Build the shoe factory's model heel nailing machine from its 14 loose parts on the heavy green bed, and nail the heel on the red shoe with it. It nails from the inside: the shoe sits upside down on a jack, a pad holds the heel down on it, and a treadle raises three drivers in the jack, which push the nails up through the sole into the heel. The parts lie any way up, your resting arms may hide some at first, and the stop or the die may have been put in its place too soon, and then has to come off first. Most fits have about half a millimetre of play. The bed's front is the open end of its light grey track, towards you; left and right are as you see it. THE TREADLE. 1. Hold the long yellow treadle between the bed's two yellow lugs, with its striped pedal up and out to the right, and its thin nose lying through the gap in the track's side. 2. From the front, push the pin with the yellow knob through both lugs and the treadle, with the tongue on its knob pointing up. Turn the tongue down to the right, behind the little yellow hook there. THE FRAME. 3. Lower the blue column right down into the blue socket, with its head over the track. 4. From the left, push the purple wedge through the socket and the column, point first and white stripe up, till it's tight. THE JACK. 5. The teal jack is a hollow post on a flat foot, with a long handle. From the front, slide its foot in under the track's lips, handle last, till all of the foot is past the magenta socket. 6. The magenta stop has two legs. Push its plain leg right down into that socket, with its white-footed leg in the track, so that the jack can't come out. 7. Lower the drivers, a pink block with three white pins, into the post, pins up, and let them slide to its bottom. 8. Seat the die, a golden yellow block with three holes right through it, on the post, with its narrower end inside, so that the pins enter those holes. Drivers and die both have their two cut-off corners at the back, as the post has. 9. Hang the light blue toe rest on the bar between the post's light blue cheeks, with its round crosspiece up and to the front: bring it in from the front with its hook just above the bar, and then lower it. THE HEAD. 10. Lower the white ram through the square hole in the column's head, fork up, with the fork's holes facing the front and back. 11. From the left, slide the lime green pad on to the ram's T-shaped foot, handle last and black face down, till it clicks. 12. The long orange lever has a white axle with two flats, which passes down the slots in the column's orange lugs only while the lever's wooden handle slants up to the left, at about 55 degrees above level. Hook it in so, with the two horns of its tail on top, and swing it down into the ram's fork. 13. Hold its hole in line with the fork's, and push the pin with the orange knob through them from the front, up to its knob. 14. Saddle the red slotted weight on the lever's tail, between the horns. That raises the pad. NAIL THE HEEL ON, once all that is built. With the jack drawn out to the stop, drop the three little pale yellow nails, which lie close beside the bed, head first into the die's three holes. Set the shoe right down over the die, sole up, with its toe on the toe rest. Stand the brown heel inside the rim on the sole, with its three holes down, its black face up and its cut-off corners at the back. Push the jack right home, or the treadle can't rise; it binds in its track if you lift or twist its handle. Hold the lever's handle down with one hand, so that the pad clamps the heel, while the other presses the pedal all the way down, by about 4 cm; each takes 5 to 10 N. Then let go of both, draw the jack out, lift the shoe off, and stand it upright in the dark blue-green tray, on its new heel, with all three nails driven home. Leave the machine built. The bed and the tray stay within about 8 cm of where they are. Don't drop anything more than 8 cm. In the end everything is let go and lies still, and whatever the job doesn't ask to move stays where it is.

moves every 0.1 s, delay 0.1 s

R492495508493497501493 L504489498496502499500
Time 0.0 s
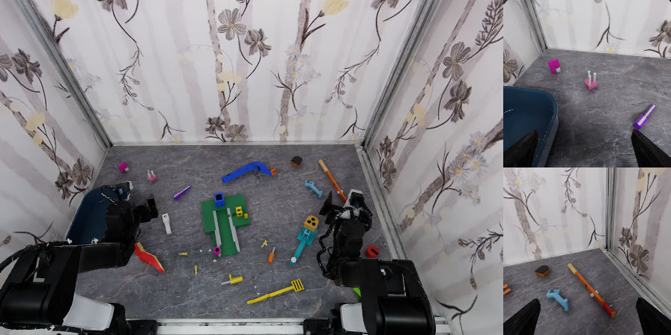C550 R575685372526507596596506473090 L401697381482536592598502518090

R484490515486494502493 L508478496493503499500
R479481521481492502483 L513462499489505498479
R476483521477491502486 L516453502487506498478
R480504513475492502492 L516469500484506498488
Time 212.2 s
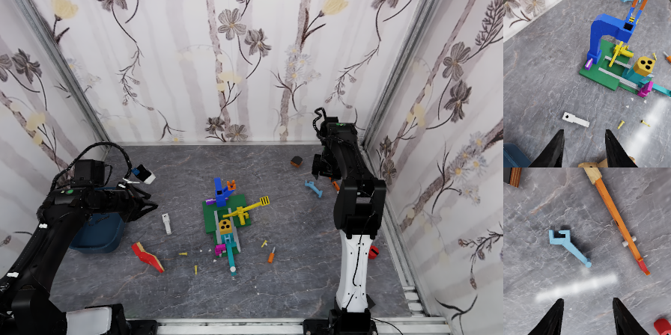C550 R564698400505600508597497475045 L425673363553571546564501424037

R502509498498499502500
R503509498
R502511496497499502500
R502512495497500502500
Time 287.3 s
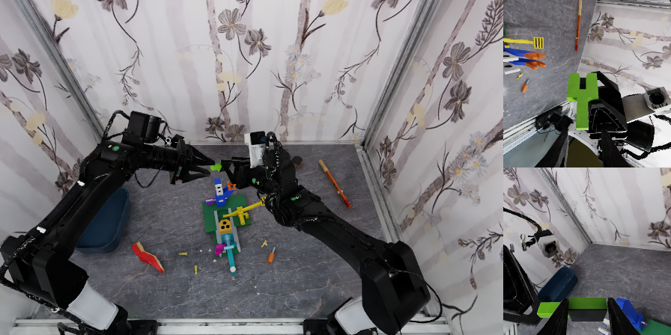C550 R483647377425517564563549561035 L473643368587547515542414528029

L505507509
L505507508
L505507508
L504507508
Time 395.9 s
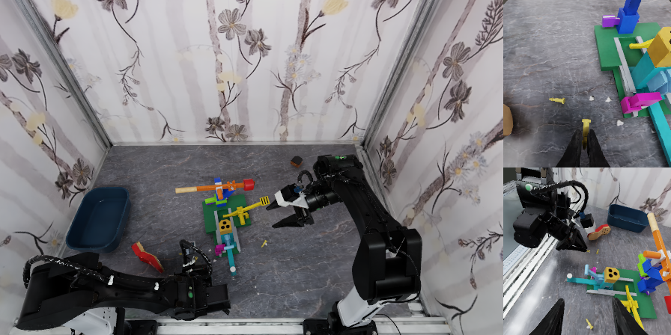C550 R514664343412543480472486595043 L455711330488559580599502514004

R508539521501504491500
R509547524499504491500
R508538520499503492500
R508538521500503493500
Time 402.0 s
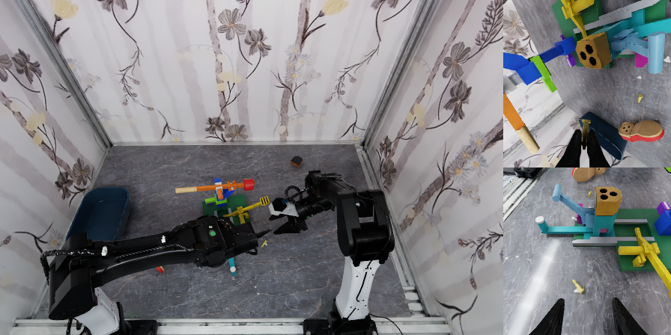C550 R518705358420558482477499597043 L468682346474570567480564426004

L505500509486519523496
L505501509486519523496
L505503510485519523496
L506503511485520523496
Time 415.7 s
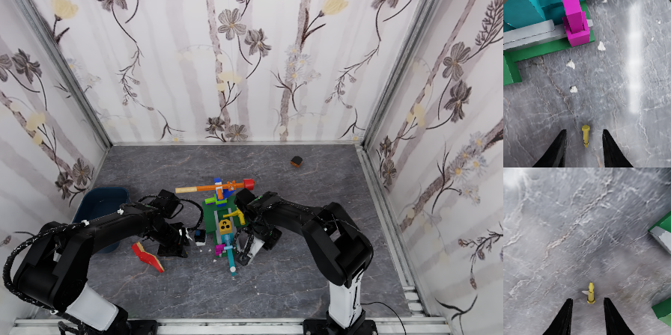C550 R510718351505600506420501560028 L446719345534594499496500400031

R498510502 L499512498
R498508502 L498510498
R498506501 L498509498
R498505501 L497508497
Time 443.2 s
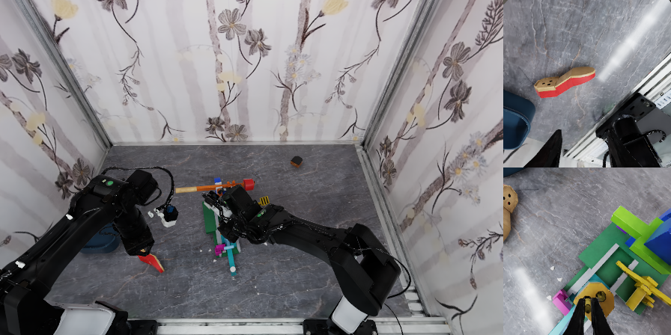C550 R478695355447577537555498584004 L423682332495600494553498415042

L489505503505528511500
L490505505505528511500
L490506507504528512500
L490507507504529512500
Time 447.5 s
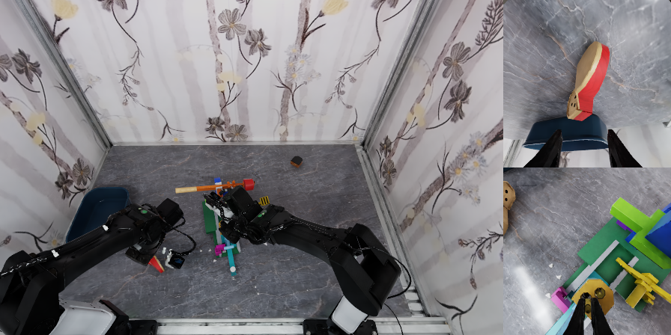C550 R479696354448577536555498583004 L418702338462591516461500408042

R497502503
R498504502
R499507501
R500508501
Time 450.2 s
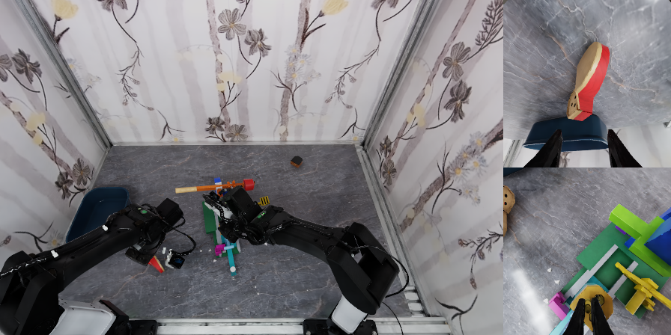C550 R478696356447576538555497583005 L418702338462591516461500408042

R501494497
R500494498
R500494499
R500495500
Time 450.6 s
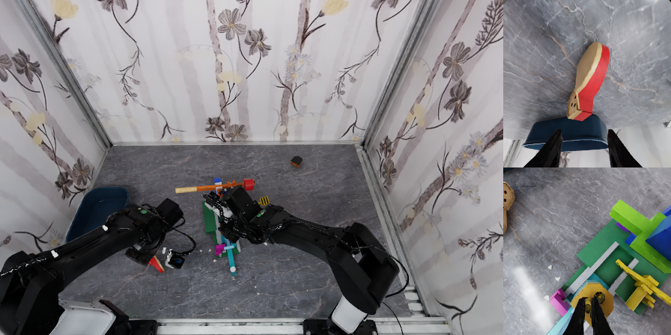C550 R478696355448577536555498583005 L418702338462591516461500408042

R499495500
R498495501
R498495502
R498495502
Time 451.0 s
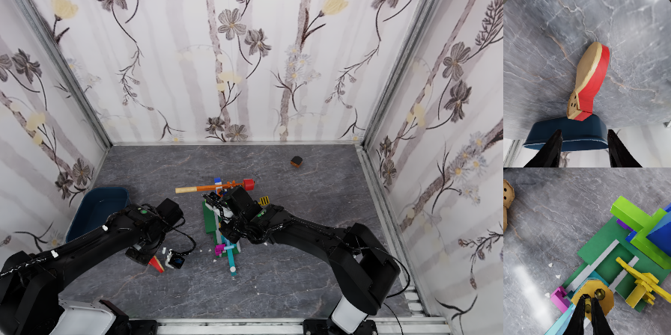C550 R479696354449578536555498584005 L418702338462591516461500408042

R498495502
R497495502
R497495502
R498496502
R498496503
R498497503
R497497502
R497498502
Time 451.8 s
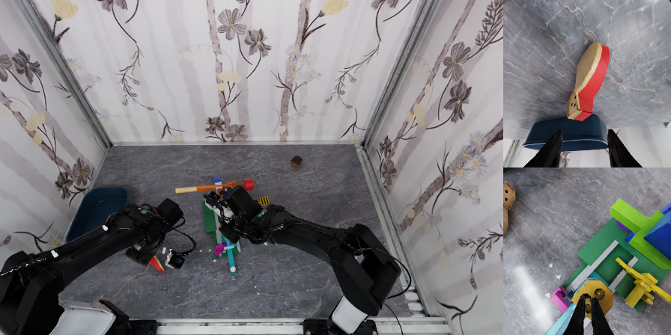C550 R479696355448577536555498584005 L418702338462591516461500408042

R498498501
R499499501
hold
hold
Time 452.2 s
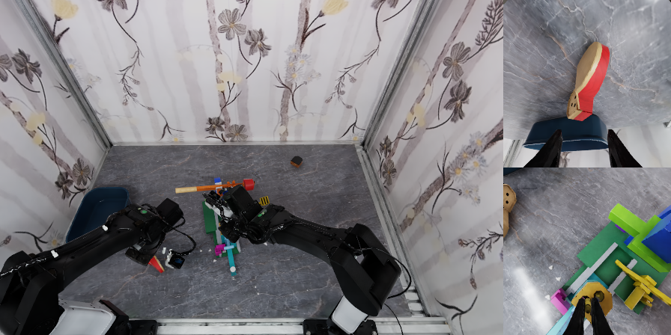C550 R478695355447577537555497583005 L418702338462591516461500408042

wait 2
R500501500
R500502499
R500503499
R500503499
R500504499
R500505499
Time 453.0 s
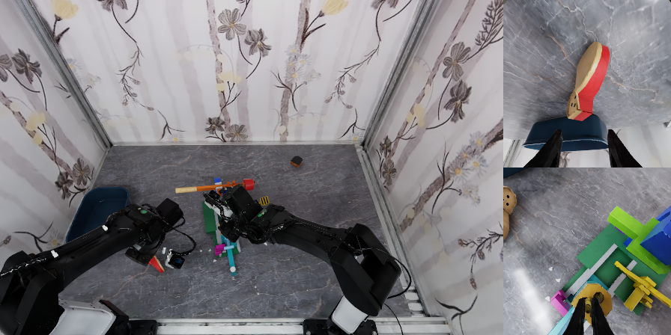C550 R478695355447576537555498583005 L418702338462591516461500408042

R500506498
R501507498
R501508498
R501509498
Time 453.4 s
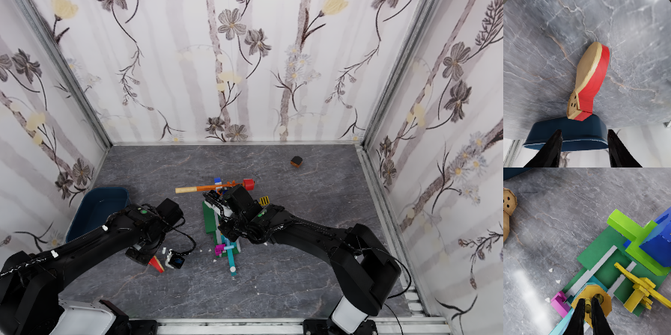C550 R478694356446575538555497583005 L418702338462591516461500408042

R502510497
R502511497
R502513497
R502513497
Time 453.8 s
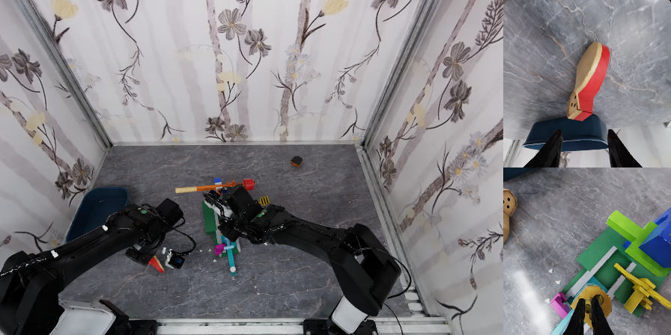C550 R478695356446575538555497583005 L418702338462591516461500408042

R502513497
R502514497
R502513497
R502513497
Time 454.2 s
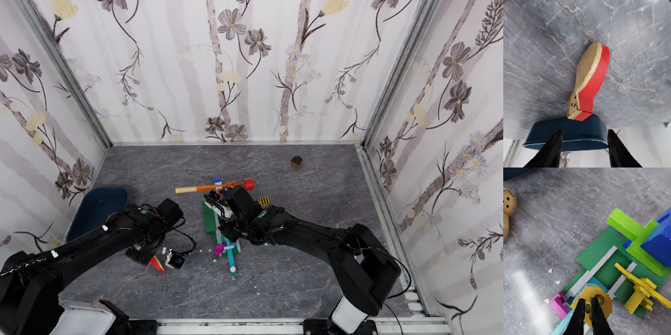C550 R478695356446575538555497583005 L418702338462591516461500408042

R502512497
R502512497
R502512497
R502512497
R501511498
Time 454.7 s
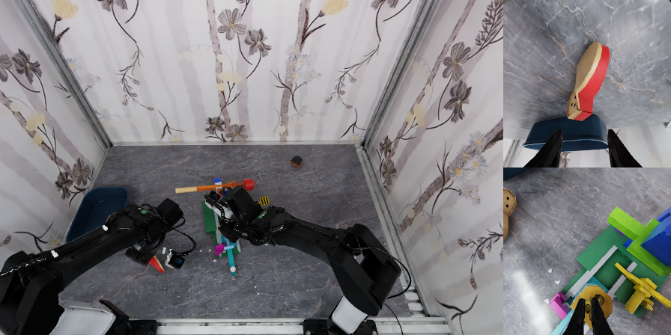C550 R478696355446575538555497583005 L418702338462591516461500408042

R501509498
R500507499
R501507498
R501507498
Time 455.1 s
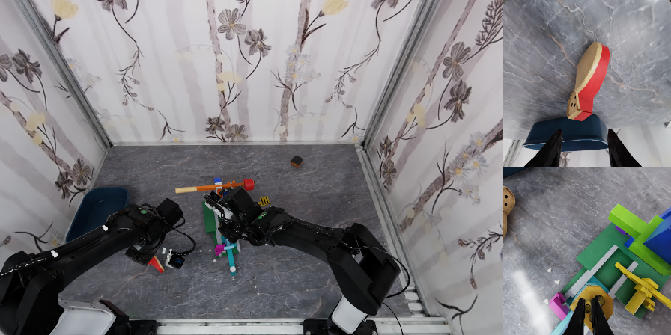C550 R478696356446575538555497583005 L418702338462591516461500408042

R502507497
R502507497
R503506497
R503506497
R503506497
R503506497
R502502498499500499496
R501499500
R501496498
R502494497499499498496
R502494497
R502494497
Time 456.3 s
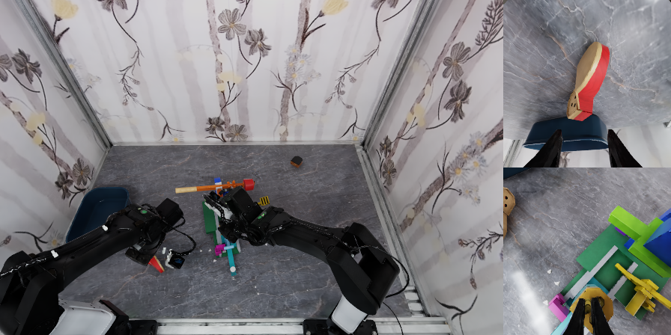C550 R477696356446575538555497583005 L418702338462591516461500408042

R502494498
R501494499
R501494499
R500494500
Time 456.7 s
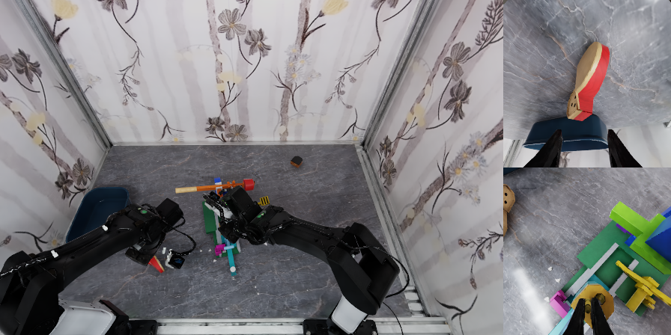C550 R478696355447576537555498583005 L418702338462591516461500408042

R499494501
R499494501
R499494502
R499494502
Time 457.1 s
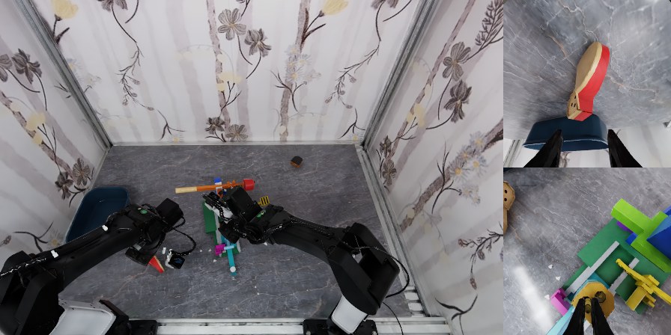C550 R478696355448577536555497584005 L418702338462591516461500408042

R499495502
R499495502
R499495502
R499495502
R499495502
R498495502
R498495502
R498495502
R498495502
R498496502
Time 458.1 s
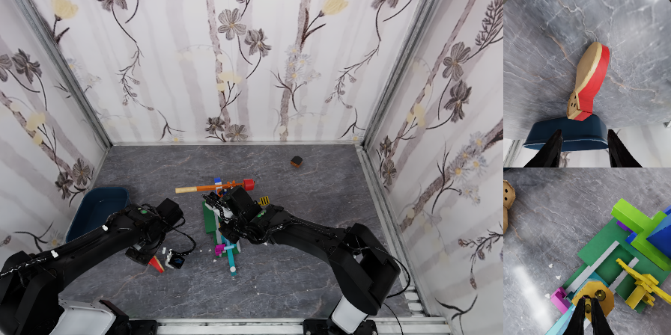C550 R479696355448577536555497584005 L418702338462591516461500408042

R498497502
R498498502
R498498502
R498498502
R498499502
hold
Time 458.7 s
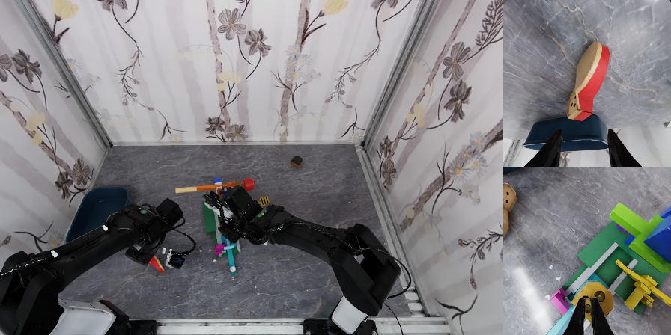C550 R478695355447577537555497584005 L418702338462591516461500408042

hold
hold
hold
hold
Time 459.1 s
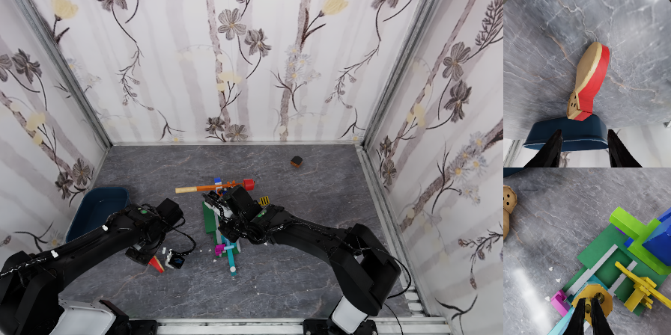C550 R478695355447576538555497584005 L418702338462591516461500408042

hold
R500503500
R500503500
R500504500
R500505500
R500505500
R500506500
R501507499
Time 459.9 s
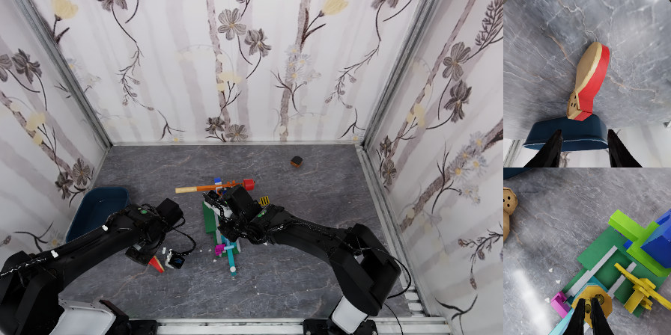C550 R478695355446575538555497584005 L418702338462591516461500408042

R501508499
R501509499
R501510499
R502511498
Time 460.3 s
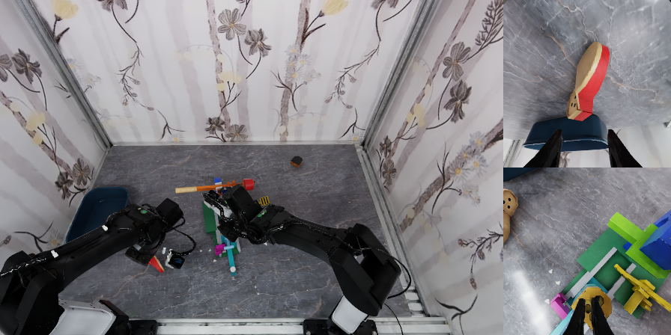C550 R477694356446575538555497584005 L418702338462591516461500408042

R502513498
R502514498
R502515498
R502515498
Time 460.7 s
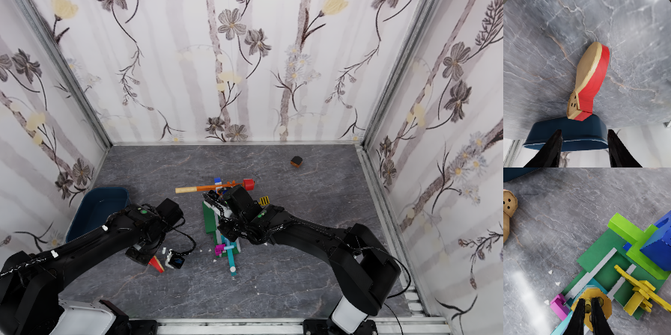C550 R477695356446574539555497584005 L418702338462591516461500408042

R503514498
R503513498
R503511498
R503511498
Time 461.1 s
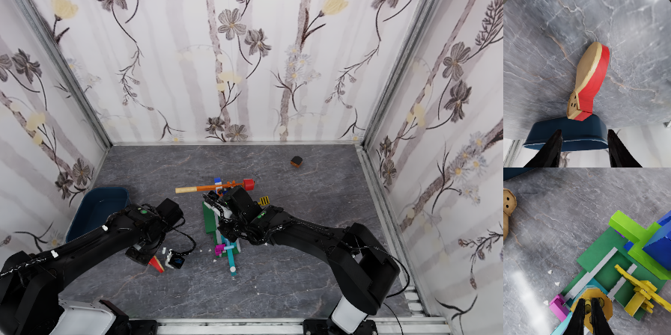C550 R477695356446574539555497584005 L418702338462591516461500408042

R503511498
R502510498
R502507498
R502507498
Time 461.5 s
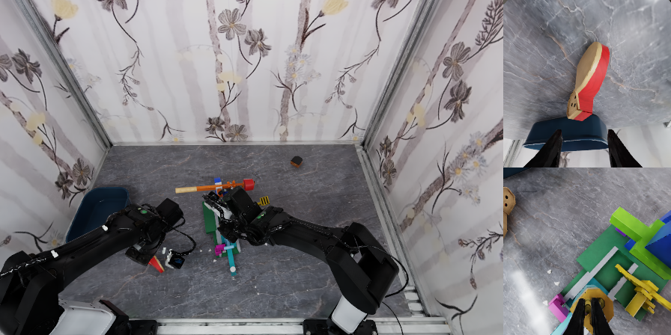C550 R477696356446575538555497584005 L418702338462591516461500408042

R503507498
R503507497
R503507497
R503507497
R503507497
R503506497
R502502499499500499496
R501497500500500500496
R502496498499500499496
R503495495498500498496
R504494494497500498496
R504494495498500498496
R504495495498500498496
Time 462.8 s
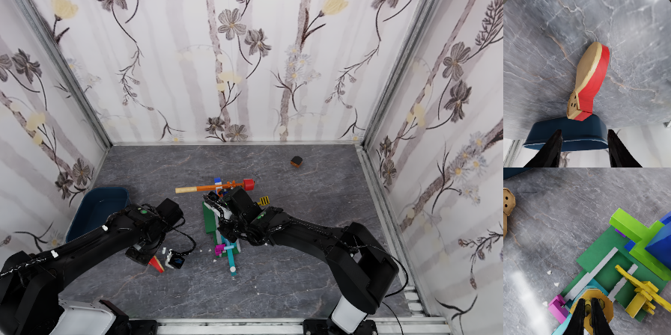C550 R477696356446574539555497584005 L418702338462591516461500408042

R504495495498500498496
R504495495
R504494495
R504495496
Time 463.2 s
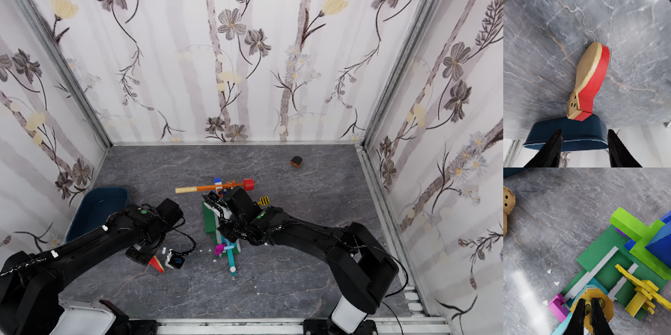C550 R477696356446575538555497584005 L418702338462591516461500408042

R502495497
R500495499
R499494500
R498494501
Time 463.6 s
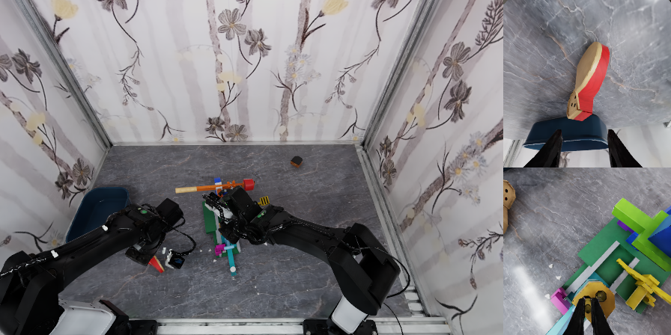C550 R478696354448577536554497584005 L418702338462591516461500408042

R498494502
R498494502
R497495502
R497495503
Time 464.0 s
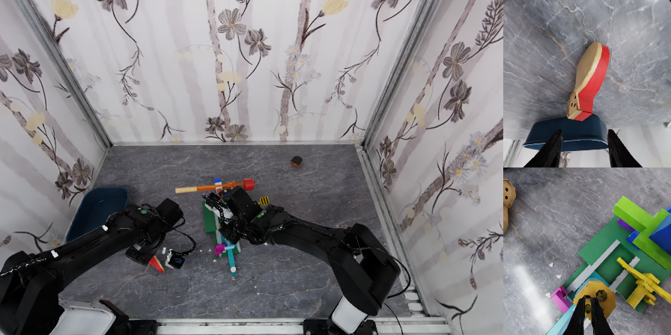C550 R479696354448578536554497584005 L418702338462591516461500408042

R497495503
R497495503
R497495503
R497495503
R497495503
R497495503
R497495503
R497495503
R497496503
R498496502
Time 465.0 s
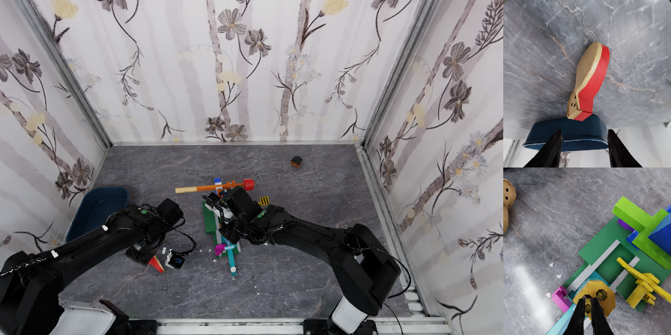C550 R479696354448577536555498584005 L418702338462591516461500408042

R498497502
R499498501
hold
hold
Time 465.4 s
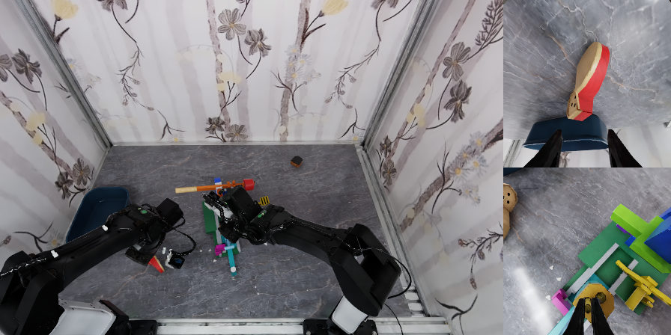C550 R478695355447576537555497584005 L418702338462591516461500408042

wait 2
R500501500
R500502500
R500502500
R500503500
R500504500
R501505499
R501506499
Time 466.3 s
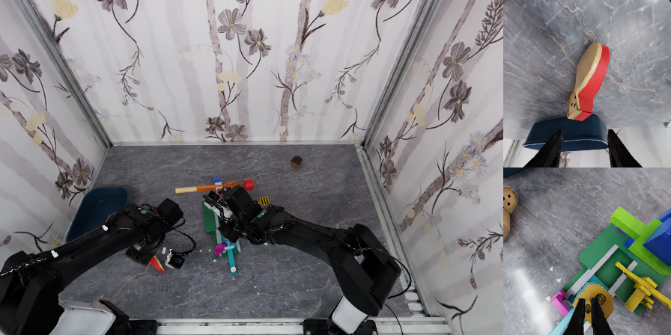C550 R478695355447576537555497584005 L418702338462591516461500408042

R501507499
R502507498
R502508498
R502510498
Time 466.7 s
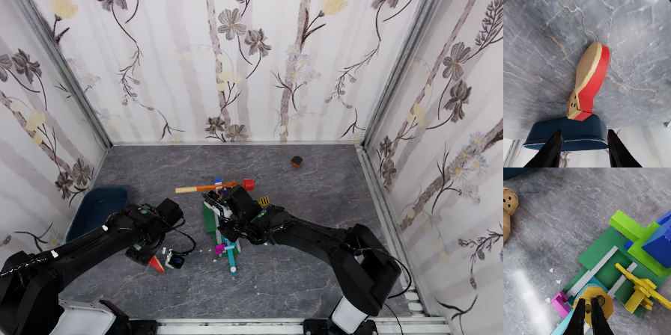C550 R477694355446575538555497584005 L418702338462591516461500408042

R502511498
R503512498
R503514497
R504515497
R504517496498500498496
